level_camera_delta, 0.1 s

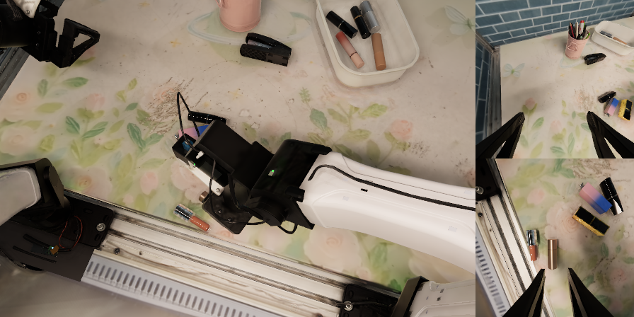R -23 619 207, -31 92 25, 59 -2 81, 35. L -273 507 464, 48 63 61, 80 -1 -61, 92. Camera 694, 0 91 40, 100 0 0

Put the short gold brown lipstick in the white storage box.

R494502499501499504501 L500500500500500500499
